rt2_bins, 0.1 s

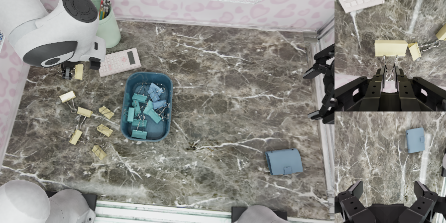R 335 -305 313, 1 1 -100, -100 -2 -1, 85. L 452 355 116, 0 49 -87, -99 -11 -7, 15. Camera 147 -3 754, 28 2 -96, 8 -100 0

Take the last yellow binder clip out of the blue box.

0 128 128 128 128 128 128 0 131 133 122 128 127 125 255
